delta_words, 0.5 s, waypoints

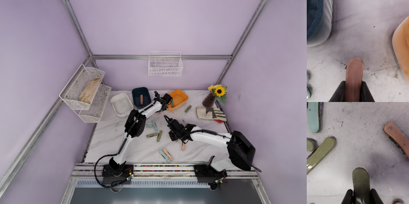R 147 825 350, -15 92 37, 92 -1 39, 22. L 38 825 591, -14 86 50, 97 1 25, 22. Camera 885, 0 78 63, 100 0 0

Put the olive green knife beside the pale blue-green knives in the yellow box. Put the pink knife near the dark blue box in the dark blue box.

R right 3 up 48 away 57 tipaway 1 ccw 1 tipleft 1 close 22 L left 73 up 65 near 18 tipaway 3 cw 2 tipright 1 close 22
